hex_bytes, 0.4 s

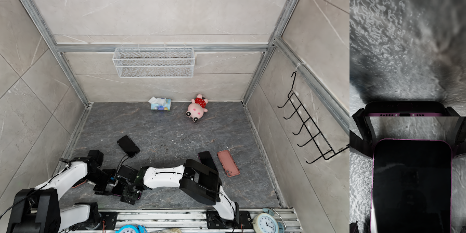R -223 863 246, -44 90 7, 17 1 99, 91. L -303 868 261, 37 93 -7, 17 1 99, 74. Camera 888, 0 77 64, 100 0 0

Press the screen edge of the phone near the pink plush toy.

80380480780080080001E800800800800800800505
